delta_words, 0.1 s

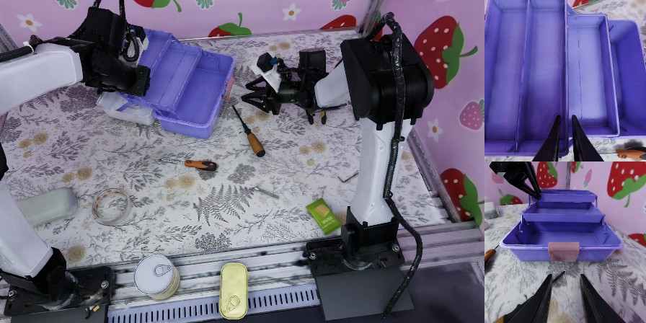R 18 620 572, -91 31 27, 28 -3 96, 39. L -245 570 551, 15 83 54, 96 0 -27, 15. Camera 697, 0 86 50, 100 0 0

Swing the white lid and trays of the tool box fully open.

R right 61 up 16 near 46 tipaway 6 ccw 2 tipright 16 close 1 L right 7 up 37 near 10 ccw 2 tipright 1 open 40
